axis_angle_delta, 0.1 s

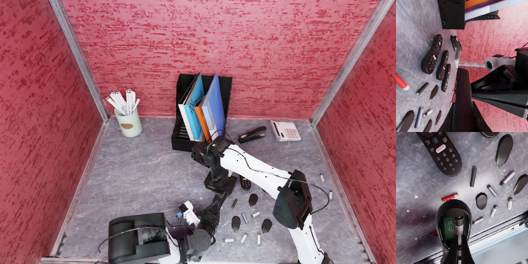R 242 -22 132, -16 -14 -98, -44 -88 19, 3. L 205 0 119, 88 -46 -11, 11 -3 99, 20. Camera -111 81 910, 65 -1 -76, -1 -100 1

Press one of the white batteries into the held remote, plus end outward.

right position: -0.1 0.3 -1.5; rotation: -0.22 0.98 0.00 2.6; gripper: 0.3
left position: -0.2 0.2 -1.0; rotation: 0.95 0.19 -0.24 2.2; gripper: 0.0
